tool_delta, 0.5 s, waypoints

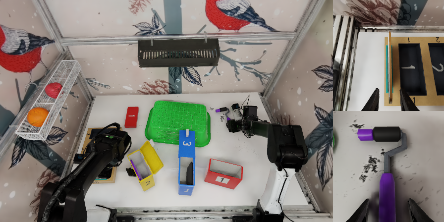R 357 879 611, -15 77 62, 97 0 23, 53. L -318 763 298, -64 77 -1, -1 0 100, 28. Camera 894, -2 78 63, 100 3 0

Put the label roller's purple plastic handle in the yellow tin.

R500500500500500499447 L504509458485501513501
